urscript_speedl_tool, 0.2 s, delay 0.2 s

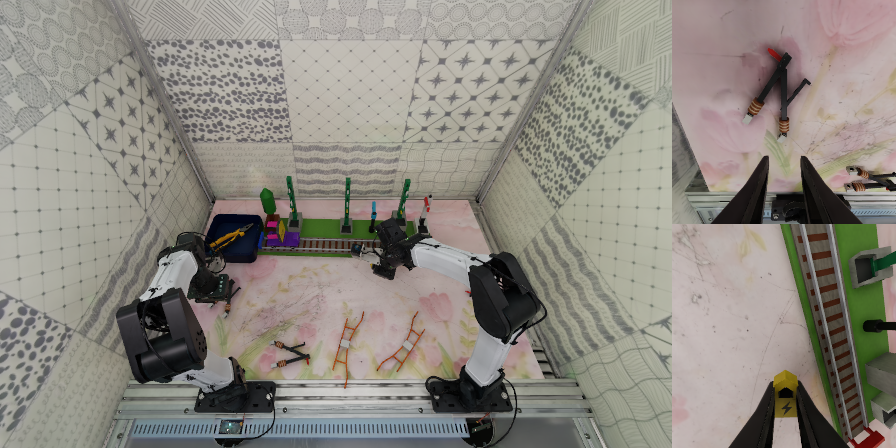R 136 807 497, -23 91 34, 31 -26 91, 22. L -350 791 375, 3 100 5, 100 -3 8, 33. Camera 878, 0 76 64, 100 0 0

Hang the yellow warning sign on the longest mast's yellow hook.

speedl(in_tool([0.063, 0.039, 0.032, -0.38, 0.35, 0.41]), a=5) # right
rq_move(255) # right
speedl(in_tool([0.000, 0.000, 0.000, 0.00, 0.00, 0.00]), a=5) # left
rq_move(164) # left
